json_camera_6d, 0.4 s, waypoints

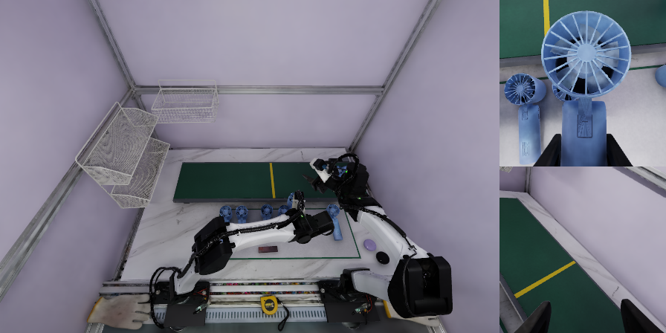R 245 14 818, -56 -42 71, 66 -74 8, 65. L 175 203 806, 9 0 100, 99 9 -9, 34. Camera 894, 1 -63 -78
{"right": {"position": [0.245, 0.014, 0.818], "rotation": [-0.493, -0.516, -0.700, 0.662, -0.745, 0.083], "gripper": 0.065}, "left": {"position": [0.175, 0.203, 0.806], "rotation": [0.084, -0.996, -0.011, 0.993, 0.085, -0.085], "gripper": 0.034}}

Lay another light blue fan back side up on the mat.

{"right": {"position": [0.275, -0.005, 0.824], "rotation": [-0.358, -0.753, -0.552, 0.825, -0.532, 0.190], "gripper": 0.060}, "left": {"position": [0.219, 0.233, 0.842], "rotation": [0.021, -0.999, 0.045, 1.000, 0.021, 0.006], "gripper": 0.021}}
